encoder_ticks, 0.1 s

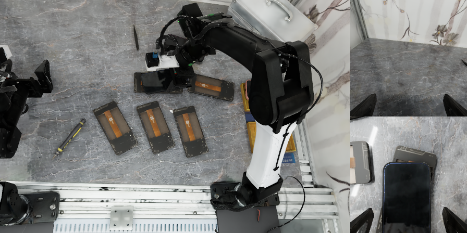R joints 19 122 91 -53 -26 -82, 372 -90 42, -8 43 -90, 97 22 2, 93. L joints 1 93 12 68 4 -5, 366 294 98, 97 -7 -23, -5 -99 10, 94. Camera -8 10 707, 34 -17 -93, -6 -99 15
2268,3441,3080,1449,1755,1114,93,2062,3102,2184,2817,2090,1992,94

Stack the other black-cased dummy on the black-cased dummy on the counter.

2269,3467,3082,1455,1759,1114,94,2062,3102,2184,2817,2090,1992,94
